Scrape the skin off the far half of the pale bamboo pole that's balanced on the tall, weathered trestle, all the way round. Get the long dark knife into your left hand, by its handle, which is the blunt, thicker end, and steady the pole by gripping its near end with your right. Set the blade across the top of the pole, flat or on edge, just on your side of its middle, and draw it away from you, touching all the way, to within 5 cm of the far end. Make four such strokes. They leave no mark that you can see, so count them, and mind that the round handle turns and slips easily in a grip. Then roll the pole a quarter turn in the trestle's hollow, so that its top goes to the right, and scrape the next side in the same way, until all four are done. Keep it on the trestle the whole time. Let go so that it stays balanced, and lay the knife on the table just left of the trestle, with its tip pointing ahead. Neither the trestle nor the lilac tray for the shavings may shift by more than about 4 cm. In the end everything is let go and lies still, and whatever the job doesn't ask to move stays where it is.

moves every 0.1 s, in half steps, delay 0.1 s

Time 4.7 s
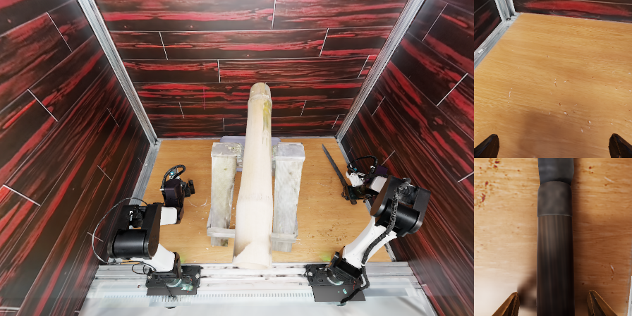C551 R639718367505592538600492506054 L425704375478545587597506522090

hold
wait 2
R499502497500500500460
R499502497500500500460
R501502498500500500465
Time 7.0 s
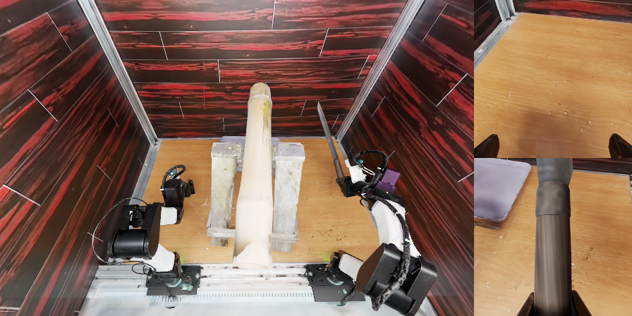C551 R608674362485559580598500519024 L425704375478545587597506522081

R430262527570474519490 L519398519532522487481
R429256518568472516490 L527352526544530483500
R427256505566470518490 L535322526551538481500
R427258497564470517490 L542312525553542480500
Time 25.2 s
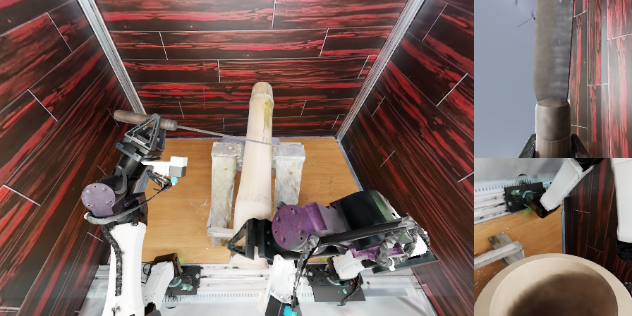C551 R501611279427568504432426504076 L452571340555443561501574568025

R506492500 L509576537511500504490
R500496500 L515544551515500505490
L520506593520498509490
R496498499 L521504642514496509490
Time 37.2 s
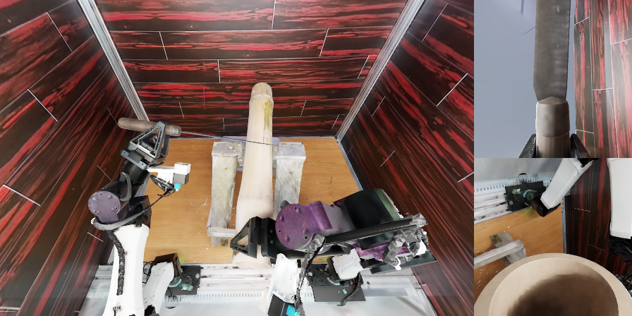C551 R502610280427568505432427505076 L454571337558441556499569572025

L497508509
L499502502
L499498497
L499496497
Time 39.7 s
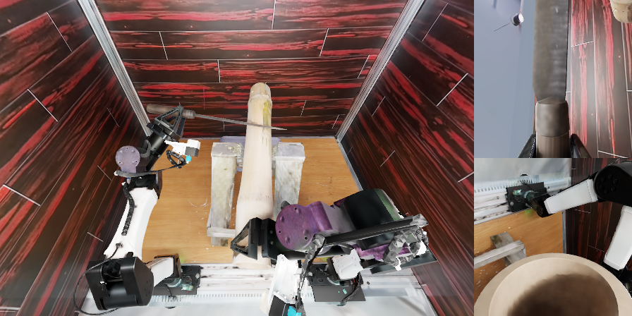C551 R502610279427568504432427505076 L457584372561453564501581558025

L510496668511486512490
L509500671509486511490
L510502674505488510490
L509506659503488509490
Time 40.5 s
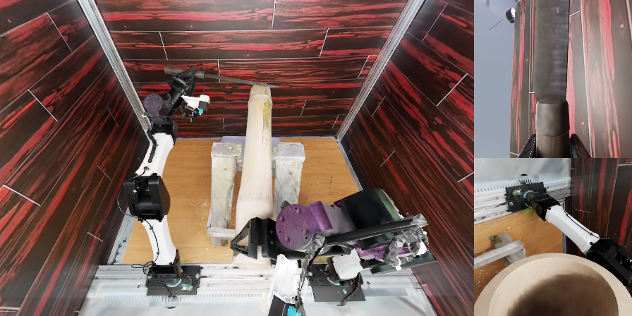C551 R502610279427568504432427505076 L460579420560452564495577563025

R499498502502500513490 L501406492495496503490
R497494503501500528490 L497448434491496501490
R492486504500500538490 L492484398491498501490
R487476500499500548490 L488510363491498501490
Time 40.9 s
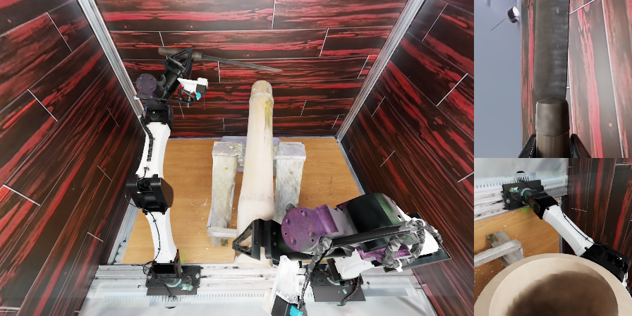C551 R503612280423564506436423502076 L460567419559454566493579561025

R480468496497500554490 L488474319510498501490
R476468496497500554490 L487440291525500502490
R477466499497500554490 L484428282530500504490
R480462498494500555490 L486442287528502503490
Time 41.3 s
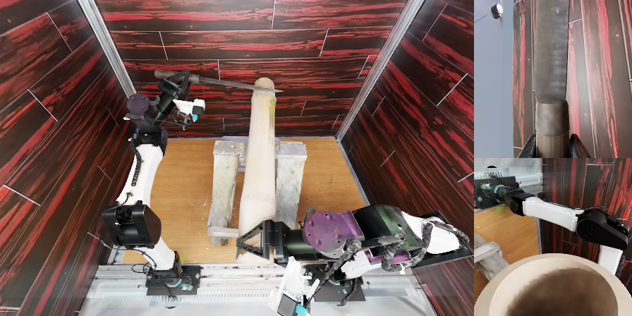C551 R503612281411545507454411498076 L458573397558460571493584553025

R484458497494500557490 L490468301520504504490
R485458493494498557490 L493490319511506504490
R487458494494498557490 L494502334508506503490
R491458497494498557490 L496514353504506501490
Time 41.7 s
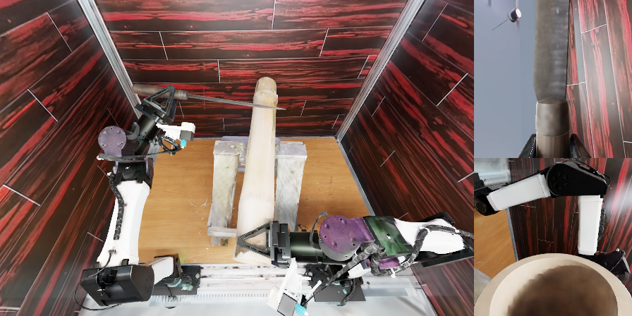C551 R502610282403522508477403495076 L454568365557454568491579561025

R493456496492496556490 L498522371499506502490
R497456495492496556490 L501526401497506501490
R498456493492494556490 L502528425494508500490
R502458494494494557490 L502528454492508499490
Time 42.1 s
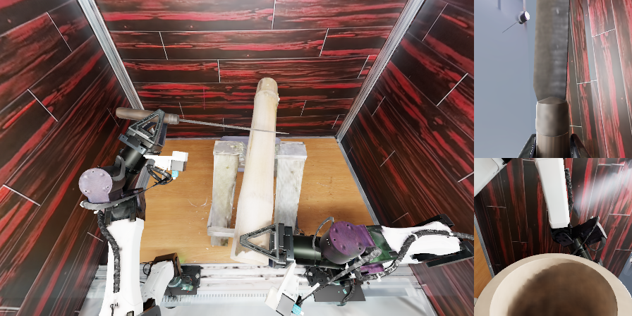C551 R501608282400498508501400492076 L453569343557451566490576565025

R504458495492492556490 L501524471494508500490
R508458496492492556490 L506514483496506501490
R509458497492490556490 L504510495496506501490
R512456496493490559490 L506506496
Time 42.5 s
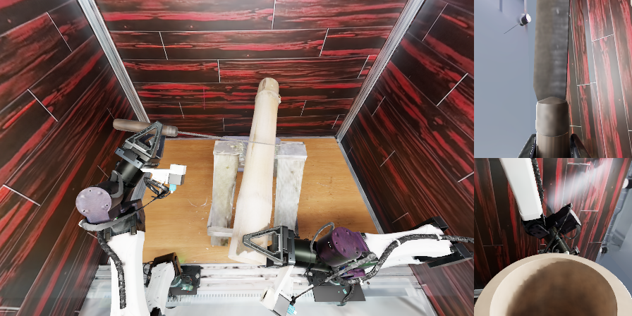C551 R501607282403475508524404489076 L453572337558451566491576564025

R512456496493488561490 L504504495
R514456496493488561490 L503504497
R520454496492488563490 L503502497
R525456496493486561490 L503502497
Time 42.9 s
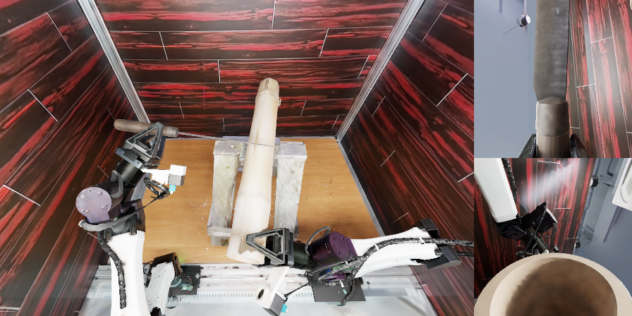C551 R501606282412453507545412486076 L453572337559452565492577563025

R527458496494486561490
R529460495494484555490
R529464495493484548490
R530470493493484534490
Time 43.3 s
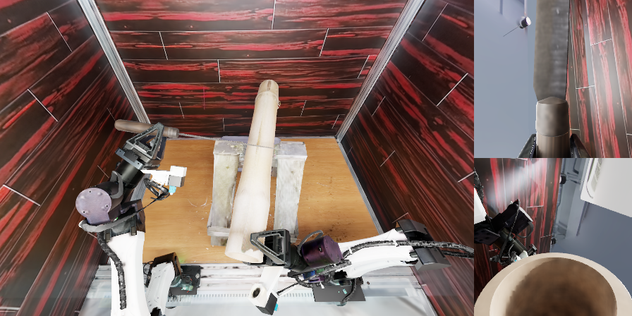C551 R502604283425434505564425485076 L453572337559452565492577563025

R525476494494486523490
R521482494495486515490
R514488496494488511490
R508492496496490507490
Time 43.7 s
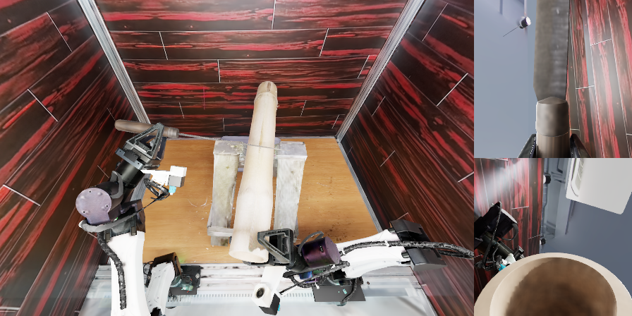C551 R504601282431427504572431487076 L453572337559453565492577563025

R506494496496490505490
R503496497497492503490
R499500496497494501490
R497502495
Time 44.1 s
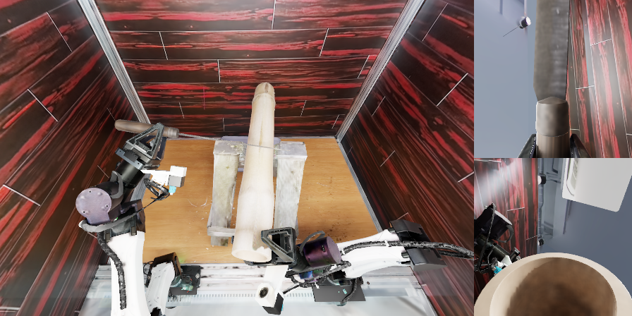C551 R505600282434425504574434490076 L453572337559453565492577563025

R495504496
R495504496
R495504496
R495504496
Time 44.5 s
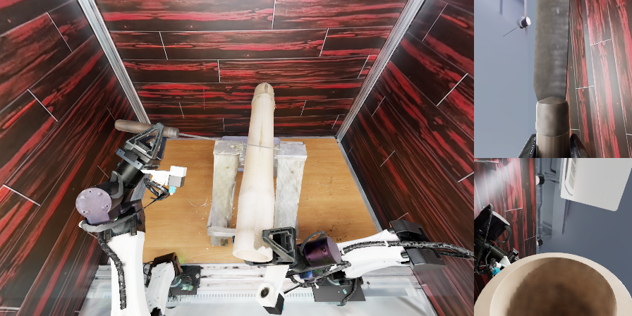C551 R506600282434425504575434491076 L453572337559453565492577563025

R495504496
R495504496
R495504496
R494504498
R494504498
R494504498
R494504498
R496504499
R496502501
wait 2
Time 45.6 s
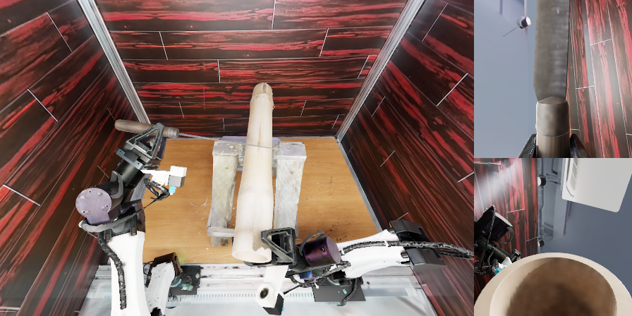C551 R505600282433426503574433491076 L453572337559453565492577563025

hold
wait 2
R501502503 L500526506497502501490
R501506503 L501552511497504503490
R502508501 L503568528497504503490
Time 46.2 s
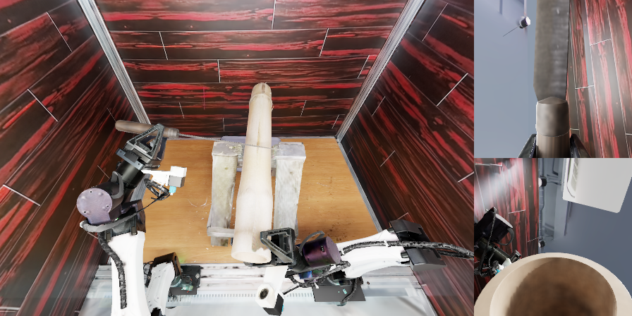C551 R505600282433426503574433491076 L453574337559453565492578563025

R502510501 L510566539
R501510503 L516532573504504506490
R503510505 L519516614506500508490
R503510505 L519512658503498509490
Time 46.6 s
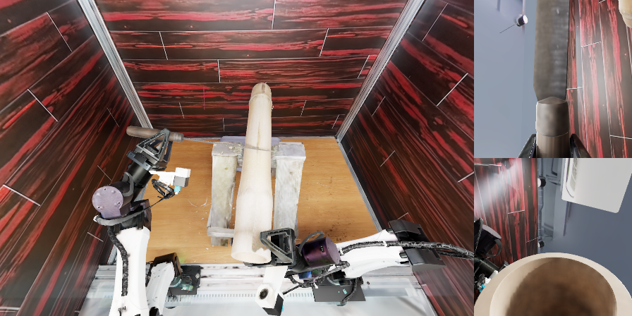C551 R505600282434425503574434491076 L453582345560453565497580561025

R501510503 L514508675504492512490
R501510503 L512502673509490511490
R501508503 L509502669512488515490
R501508504 L513502664512488515490
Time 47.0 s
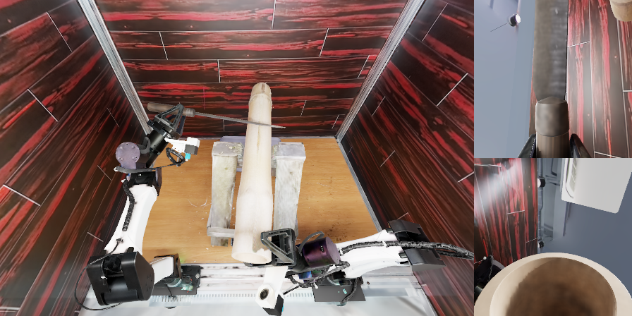C551 R505601282434425502575434491076 L456584375561455565500583556025

R499506504 L514502667510490514490
R498506506 L517506670508490513490
R496506505 L518510675507490511490
R496506505 L517514659503492509490
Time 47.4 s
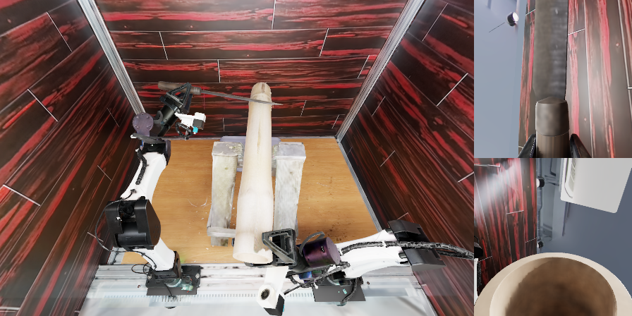C551 R506601282434425502575434491076 L458583401561454564498580560025

R497504503 L514516644499492508490
R495504503 L511476607499492510490
R495504503 L511434582497494509490
R494504504 L506422508496494507490
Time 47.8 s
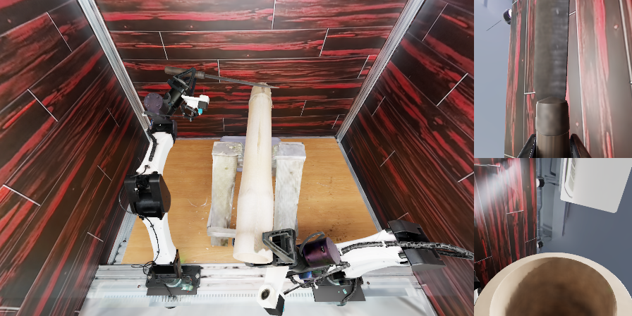C551 R506601282434425502575434491076 L459580423561453564495578562025

R496502505 L503422440494498504490
R499502504 L497454368493500502490
L493450310
R499502504 L493442266512502502490
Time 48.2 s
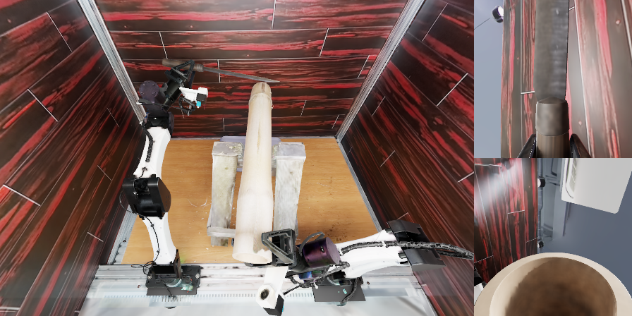C551 R505601282434425502575434491076 L459577419560461570492584554025

R499502504 L489424248524502504490
R499502504 L490430250527504502490
L492452263520506502490
R499502504 L495476279512508502490
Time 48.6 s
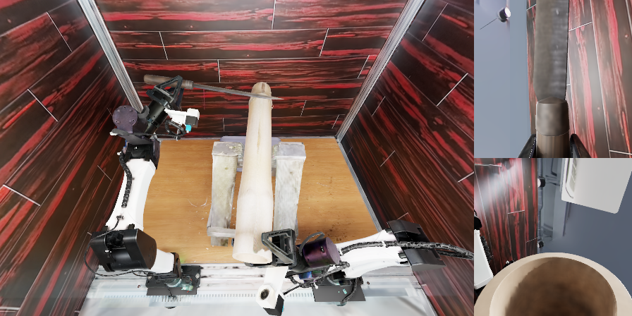C551 R505601282434425502575434491076 L455570381558458570491582557025

R499500504 L494494289508508503490
L498520316501508503490
L502546343497510503490
L507568414493512502490
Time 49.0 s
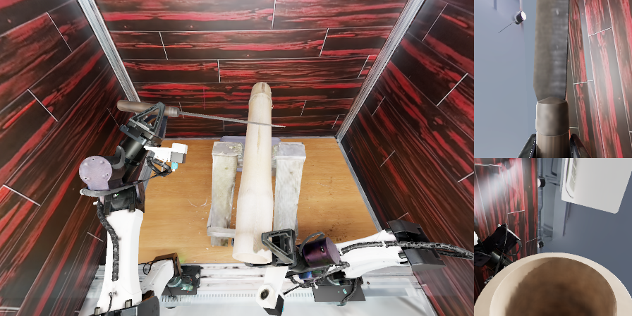C551 R505601282434425502575434491076 L452568346557453567489577563025

L511580472491512501490
L513576523494512500490
L510574552494508500490
L517538582500506500490
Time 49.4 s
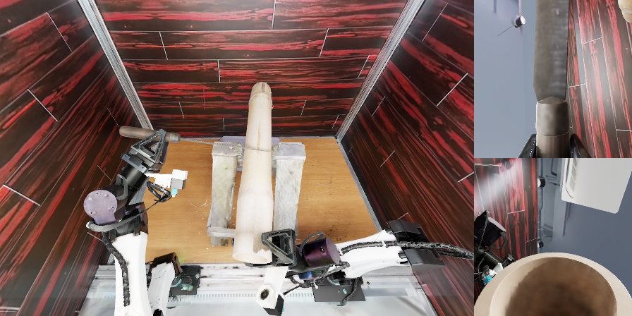C551 R506601282434425502575434491076 L452580340558455567492579561025

L519516616506502506490
L518510656505498510490
L512506673507492511490
L511500670511490512490
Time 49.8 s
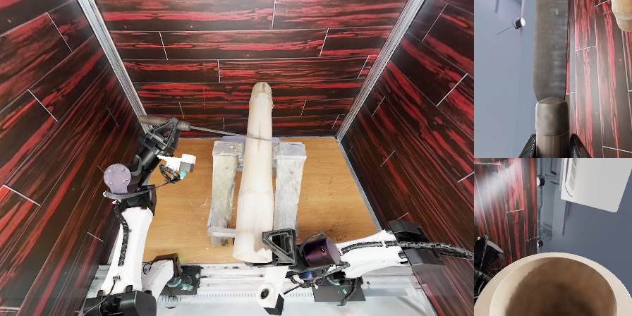C551 R506601282434425503575434491076 L456584359562455564500581558025

L511504670511488512490
L513502664512488515490
R496502499 L514502667510488514490
R496502499 L516504669508490513490
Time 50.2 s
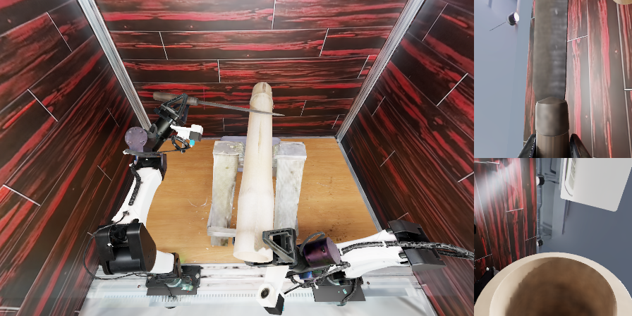C551 R506601282434425504575434491076 L457584388561454565499581558025

R497502497 L516508674506492513490
R497502497 L517512659503492511490
R497504497 L515516644499492508490
R497504497 L514476606497492508490
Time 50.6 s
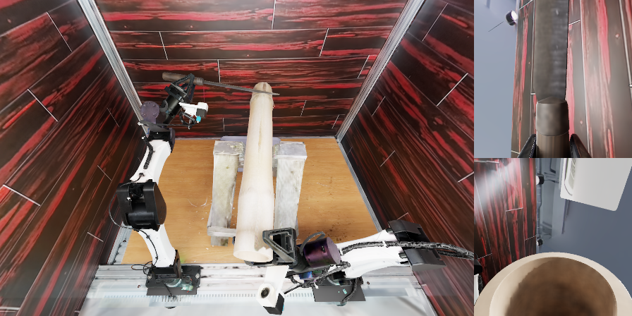C551 R506601282435424504575435491076 L459582414561453564497579561025

R495504496 L511436582497494508490
R495504496 L510442547497494508490
R497504497 L510464516
R496504494 L508500507491500501490
